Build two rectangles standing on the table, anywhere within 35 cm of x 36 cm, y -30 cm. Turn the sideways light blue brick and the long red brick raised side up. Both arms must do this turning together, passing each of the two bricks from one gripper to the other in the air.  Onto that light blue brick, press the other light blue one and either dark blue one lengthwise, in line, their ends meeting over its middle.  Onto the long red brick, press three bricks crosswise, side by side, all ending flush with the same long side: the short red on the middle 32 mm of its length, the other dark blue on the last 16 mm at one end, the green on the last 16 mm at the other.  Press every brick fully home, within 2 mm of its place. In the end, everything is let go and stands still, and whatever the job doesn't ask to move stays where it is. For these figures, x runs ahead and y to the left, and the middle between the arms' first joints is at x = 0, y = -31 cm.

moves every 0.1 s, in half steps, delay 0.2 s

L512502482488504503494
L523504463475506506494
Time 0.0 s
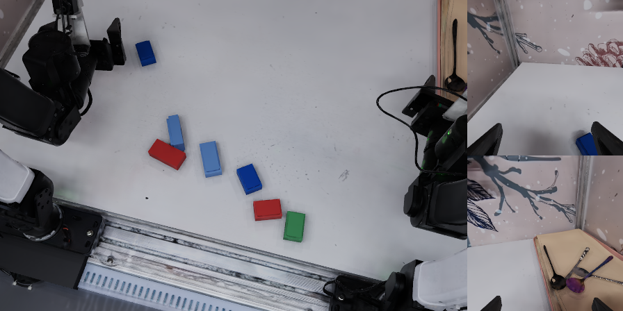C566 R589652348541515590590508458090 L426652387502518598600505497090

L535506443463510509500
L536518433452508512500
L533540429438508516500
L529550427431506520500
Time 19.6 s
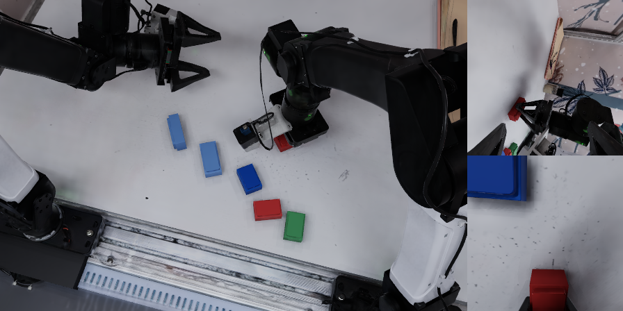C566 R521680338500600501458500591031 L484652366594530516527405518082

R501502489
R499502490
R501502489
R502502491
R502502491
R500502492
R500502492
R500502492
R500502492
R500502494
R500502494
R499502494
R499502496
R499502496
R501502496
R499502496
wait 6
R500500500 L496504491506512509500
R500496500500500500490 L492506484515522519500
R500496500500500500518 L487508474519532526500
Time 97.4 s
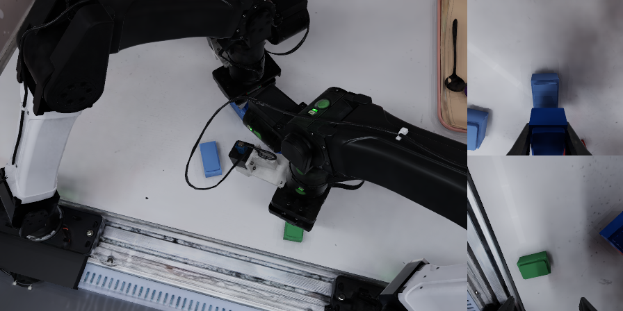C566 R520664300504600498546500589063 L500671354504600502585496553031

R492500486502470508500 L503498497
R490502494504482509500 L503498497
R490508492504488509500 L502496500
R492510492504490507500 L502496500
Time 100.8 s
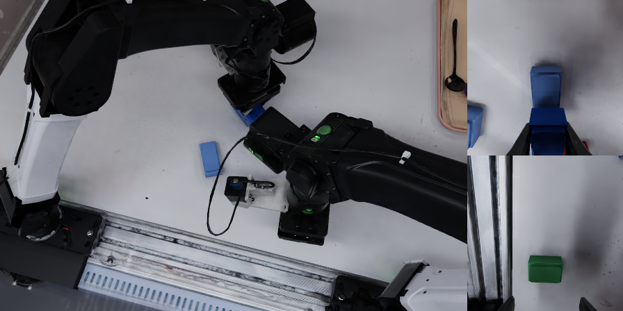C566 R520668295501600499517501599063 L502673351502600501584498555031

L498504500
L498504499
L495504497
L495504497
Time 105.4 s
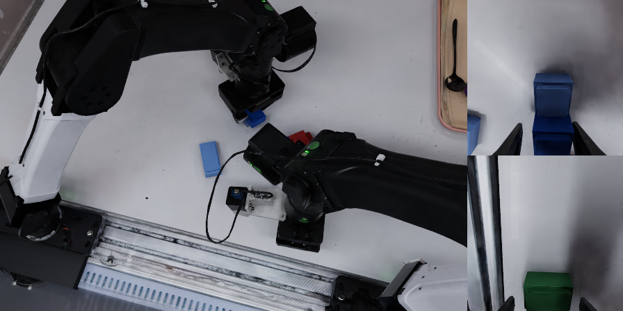C566 R521678294502600498517502598064 L500678350497600498583503555048

R498510499 L448398530504484493500
R501508498 L438406539506480492500
R503506495 L433418538506480492500
R505506495 L425428536505478495500
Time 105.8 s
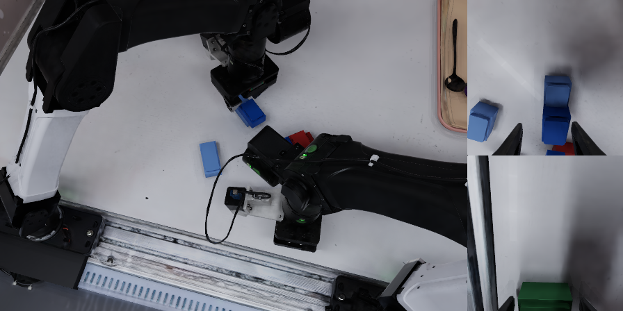C566 R519680295501600499518500598064 L496669354497600498580504559048

R504506493 L422434535503478495500
R505504495 L438440524505484495500
R503502495 L451442519505488495500
L464444511506490492500
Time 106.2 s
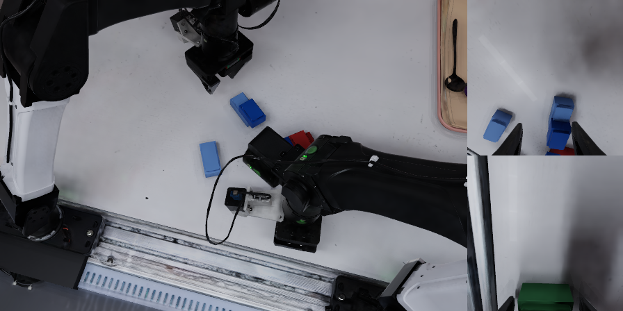C566 R520681295501600499518501598064 L485665361497600498572504569048

L477450506506494492500
L484452502506498492500
R500500502500500500469 L490452501506498492500
R500500500500500500469 L494454500506500492500
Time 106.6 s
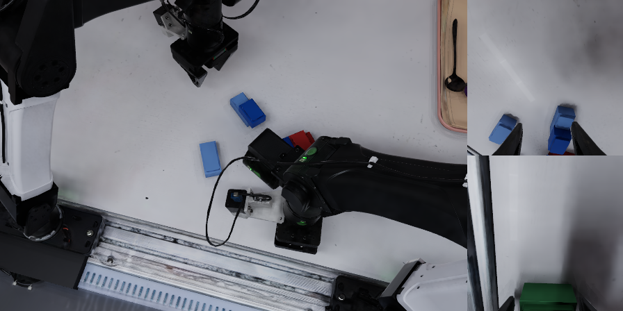C566 R520681294501600499518501598064 L480663363497600497569504572048

R500500500500500500484 L494454500506500492500
R500500500500500500487 L494454500506500492500
R500500500500500500487 L494458500505500495500
R500500500500500500487 L495470497
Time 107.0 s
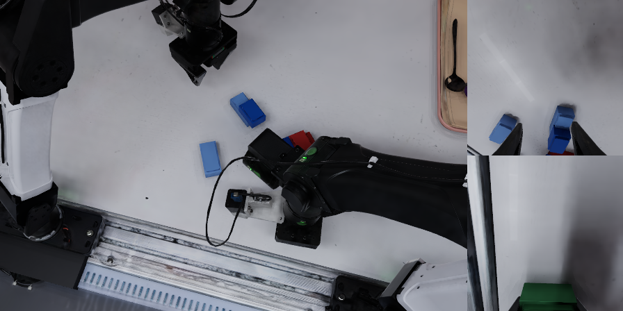C566 R520681294501600499518501598047 L480662363498600498569503573048

L500486498
L502496501
R500470500 L505498503
R500440502 L505498505
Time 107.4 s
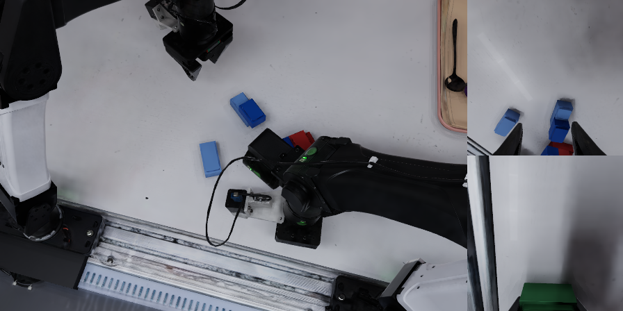C566 R520681294501600499518501598047 L479658363499600499568501573048

R499436502 L505498505
R498420515503496503490 L505498503
R505416521502492500490 L504500501
R512410524500490498490
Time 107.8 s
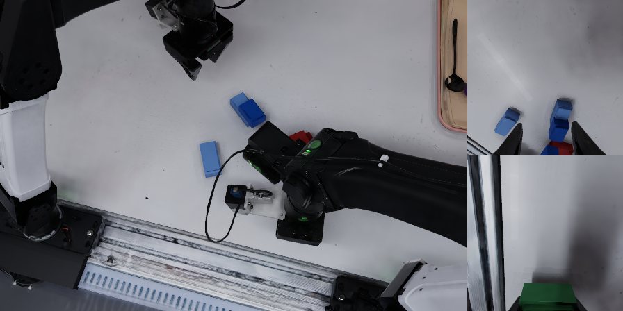C566 R520675295501600499518501598047 L479657363499600500568501573048

R520430546502480500490
R531454562504470499490
R537476571503462497490
R533486578503456497490
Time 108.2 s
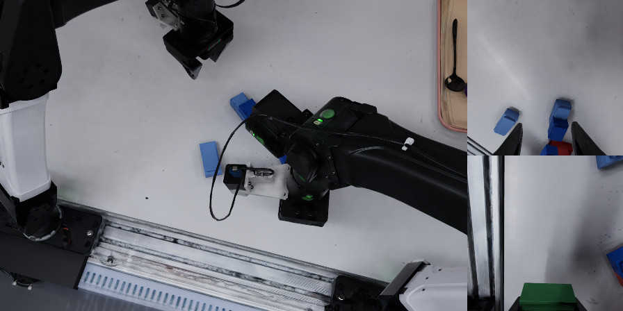C566 R519665299500600500515500599047 L479657363500600500568500573048

R526488586504452499490
R525486589506452500490
R522486592509450502490
R522486593509450502490
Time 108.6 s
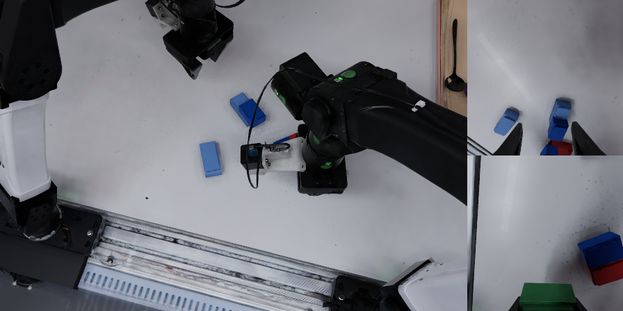C566 R526664312501600501499499600047 L479657363500600500568500573048

R522488593509452502490
R519494588509454502490
R516500577509458502490
R510502563507464502490
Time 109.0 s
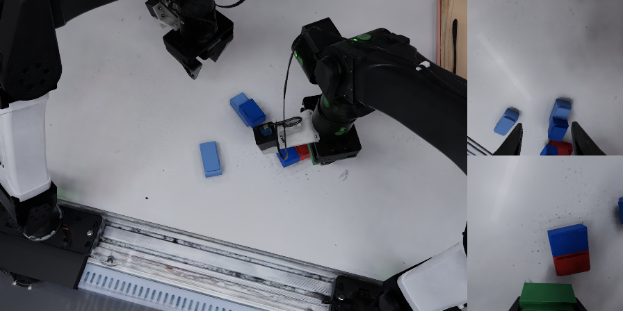C566 R531663326501600503479497598047 L479657363500600500568500573048

R508502554505470503490
R504498548505474503490
R501494535505482503490
R498500523505488503490
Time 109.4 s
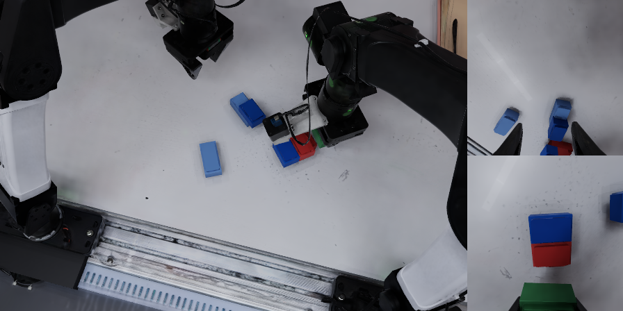C566 R533665334500600504465496594047 L479657363500600500568500573048

R495504514503492503490
R495510512503494503490
R496516507
R494520501
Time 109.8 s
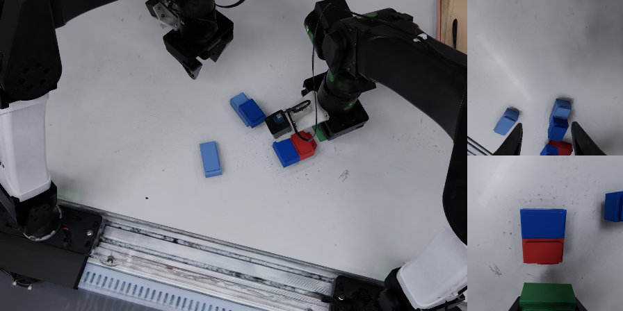C566 R533666337499600507460494591047 L479657363500600500568500573048

R496522499
R496516499
R498510500
R498508500
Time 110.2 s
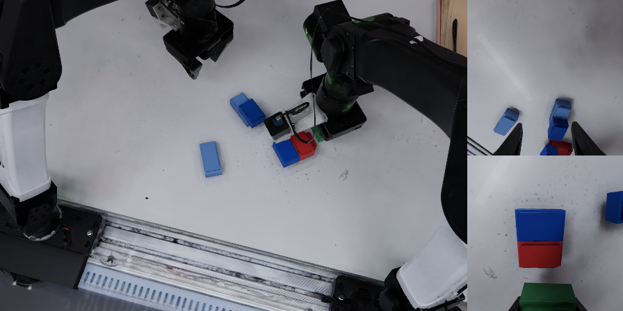C566 R533668338499600507459493591047 L479657363500600500568500573048

R500506498
R499506496
R499506496
R499506496
